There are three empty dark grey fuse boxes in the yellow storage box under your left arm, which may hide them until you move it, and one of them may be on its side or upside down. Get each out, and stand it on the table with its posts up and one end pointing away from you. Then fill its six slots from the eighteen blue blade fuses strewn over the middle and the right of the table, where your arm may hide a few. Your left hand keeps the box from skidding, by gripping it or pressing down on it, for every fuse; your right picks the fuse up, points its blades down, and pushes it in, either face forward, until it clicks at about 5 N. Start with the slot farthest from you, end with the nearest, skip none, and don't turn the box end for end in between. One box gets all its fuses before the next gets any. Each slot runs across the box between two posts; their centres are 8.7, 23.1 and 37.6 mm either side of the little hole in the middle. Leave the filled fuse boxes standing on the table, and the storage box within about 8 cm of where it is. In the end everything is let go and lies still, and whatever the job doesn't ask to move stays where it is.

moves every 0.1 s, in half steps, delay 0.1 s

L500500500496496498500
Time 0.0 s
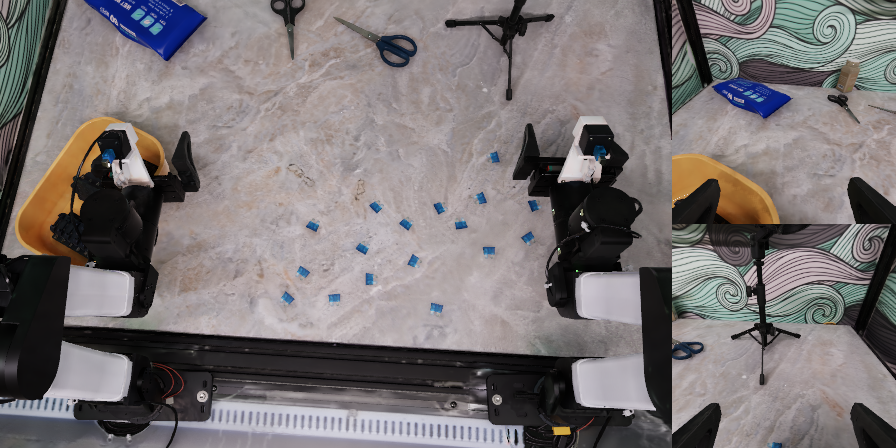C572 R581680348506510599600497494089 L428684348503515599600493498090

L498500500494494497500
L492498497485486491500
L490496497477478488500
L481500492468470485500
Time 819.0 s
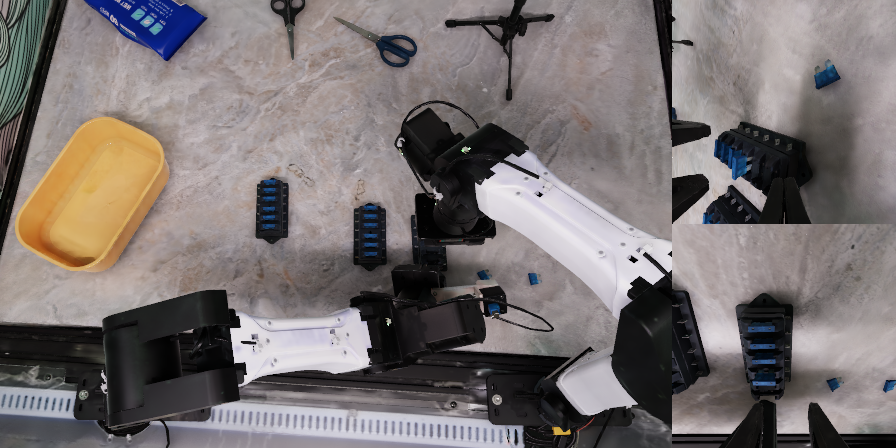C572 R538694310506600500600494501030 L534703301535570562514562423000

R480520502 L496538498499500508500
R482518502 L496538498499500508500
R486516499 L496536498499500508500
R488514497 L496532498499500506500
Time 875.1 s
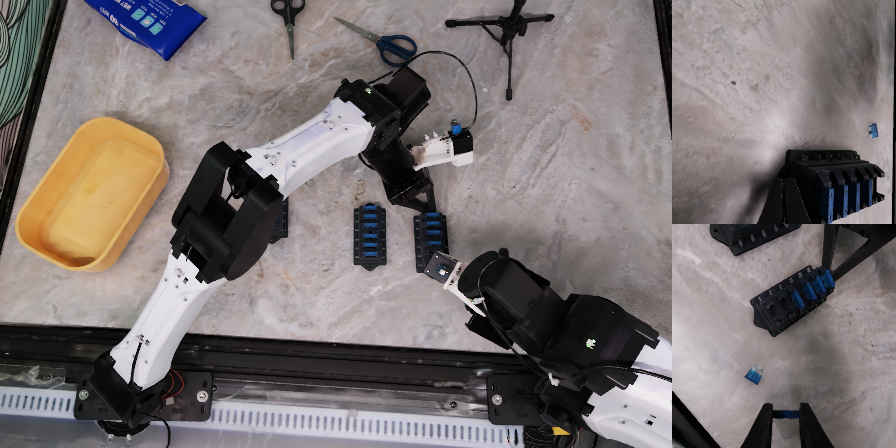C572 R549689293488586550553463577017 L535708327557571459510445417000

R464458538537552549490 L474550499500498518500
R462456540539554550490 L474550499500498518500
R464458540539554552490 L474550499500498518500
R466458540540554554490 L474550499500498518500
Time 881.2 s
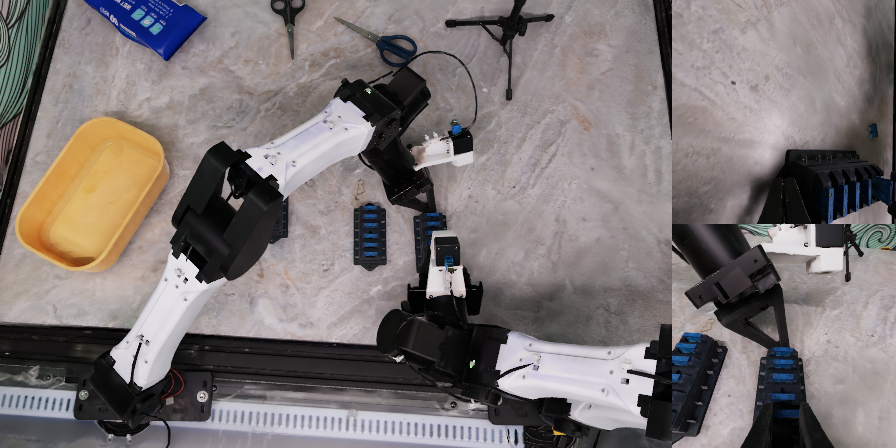C572 R536698307503541591600493500017 L535708327557571459510445417000

L474550499500498518500
L474550499500498518500
L474550499500498518500
L474550499500498518500
R502504500502500500504 L474550499500498518500
R500506500 L474550499500498518500
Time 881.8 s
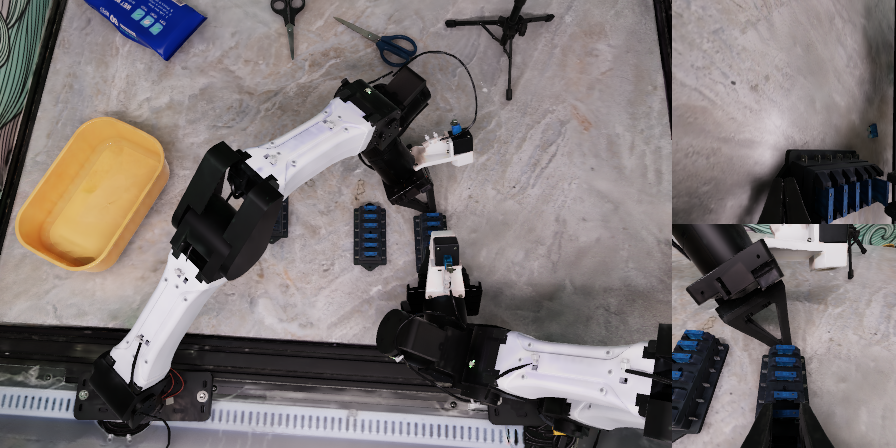C572 R536699307502542591600493501017 L535708327557571459510445417000

R502508502502500500514 L474550499500498518500
R502510502502502500500 L474550499500498518500
R504508500502500500508 L474550499500498518500
R506500499 L474550499500498518500
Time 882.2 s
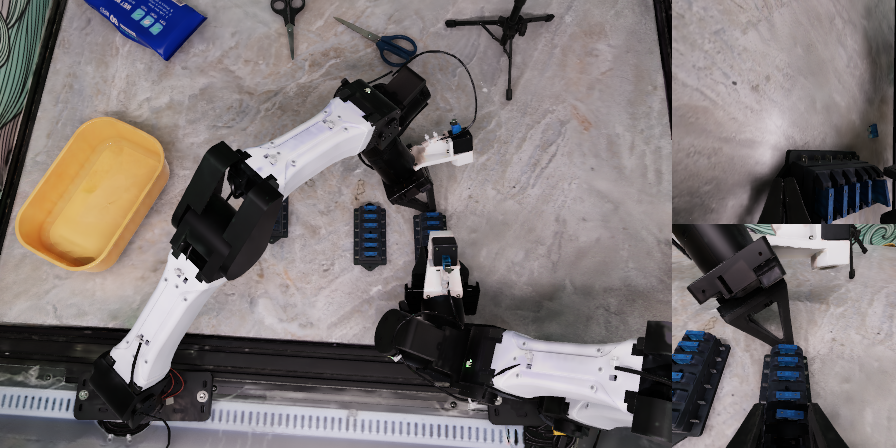C572 R535700307502541591600494500029 L535708327557571459510445417000

R504478500505500506500 L474550499500498518500
R502458500505500508500 L474550499500498518500
R504444500502502504500 L474550499500498518500
R506440499498502496500 L474550499500498518500
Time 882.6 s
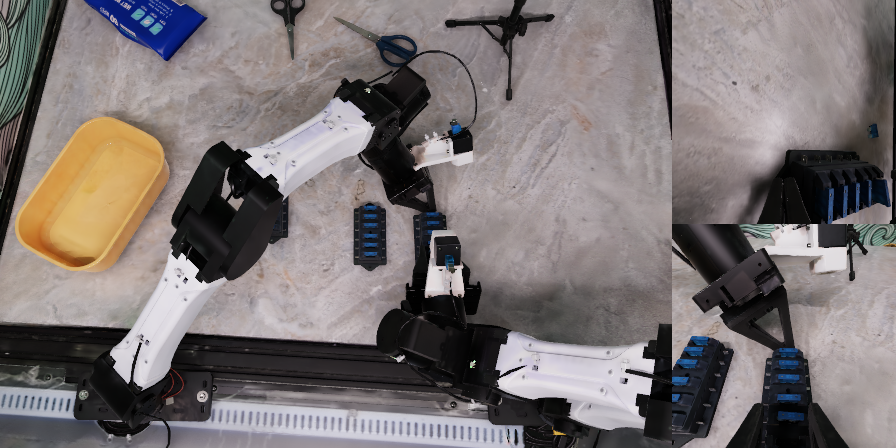C572 R535697307501540592600498500030 L535708327557571459510445417000

R508454499487506493500 L474550499500498518500
R516470496477508492500 L474550499500498518500
R521490492463512496500 L474550499500498518500
R525502489454514499500 L474550499500498518500
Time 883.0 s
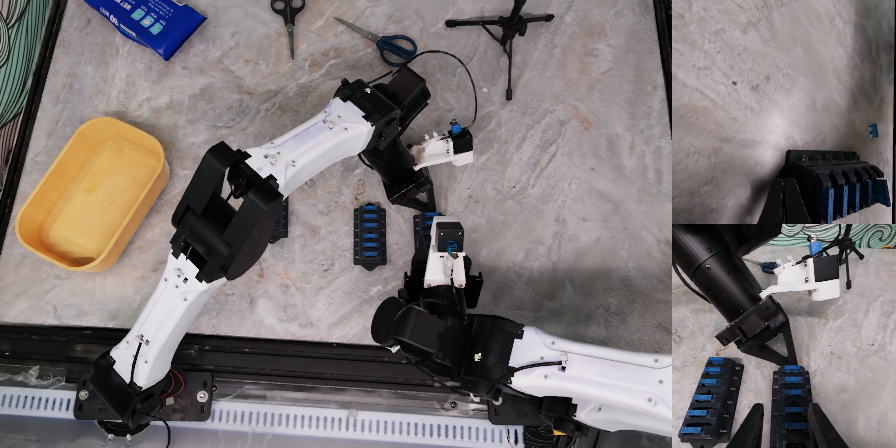C572 R533688308503545589600500497030 L535708327557571459510445417000

R525510485448516503500 L474550499500498518500
R526514481446516505500 L474550499500498518500
R524520478444516506500 L474550499500498518500
R522524478442516506500 L474550499500498518500
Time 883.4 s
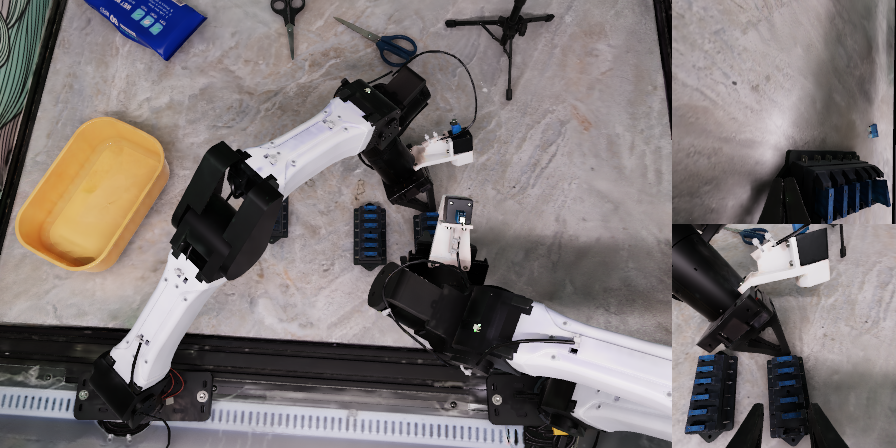C572 R535687309507564576599503487030 L535708327557571459510445417000

R518526476442516506500 L474550499500498518500
R516526476442514508500 L474550499500498518500
R512524475443514510500 L474550499500498518500
R510522475443514510500 L474550499500498518500
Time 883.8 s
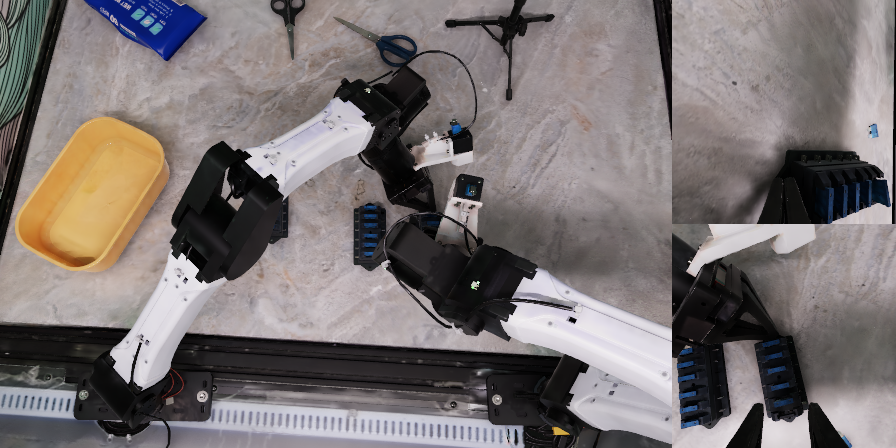C572 R537690308510583555597504476030 L535708327557571459510445417000

R504520476443514512500 L474550499500498518500
R500518476443514512500 L474550499500498518500
R496518476445512511500 L474550499500498518500
R492516479449510511500 L474550499500498518500
